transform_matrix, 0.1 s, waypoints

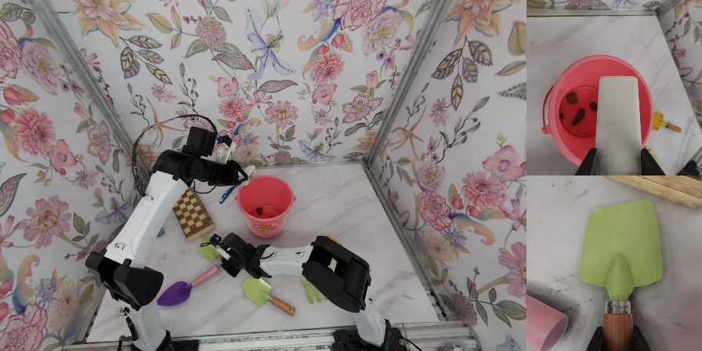R 275 135 20, 37 57 -74, 84 -55 -1, 21. L 412 54 309, 40 -58 -70, -36 -81 47, 33. Camera -58 -13 822, 68 -1 -73, -5 -100 -3
right matrix: 0.409 0.836 0.366 0.275 0.615 -0.548 0.566 0.135 0.674 -0.006 -0.739 0.020; gripper: 0.021
left matrix: 0.843 -0.356 0.404 0.412 -0.062 -0.810 -0.583 0.054 0.535 0.466 -0.705 0.309; gripper: 0.033

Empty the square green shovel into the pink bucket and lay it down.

right matrix: 0.391 0.835 0.388 0.283 0.583 -0.551 0.597 0.141 0.712 -0.007 -0.702 0.016; gripper: 0.047
left matrix: 0.844 -0.354 0.402 0.412 -0.064 -0.811 -0.581 0.054 0.532 0.465 -0.707 0.309; gripper: 0.000
